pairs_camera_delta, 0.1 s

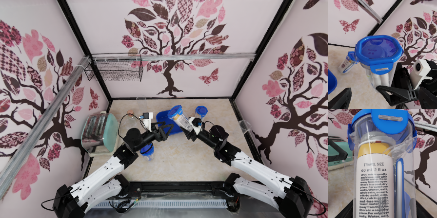R 120 80 724, -70 -47 53, 67 -70 27, 67. L 16 80 673, 81 -48 34, 41 5 -91, 91. Camera 910, -2 -63 -77

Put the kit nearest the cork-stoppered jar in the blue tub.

R: position x=+0 y=-6 z=-7 rotation rx=+1.6 ry=-1.1 rz=+0.9 grip=-41 | L: position x=+0 y=+1 z=+1 rotation rx=+0.2 ry=-0.5 rz=+0.1 grip=+1
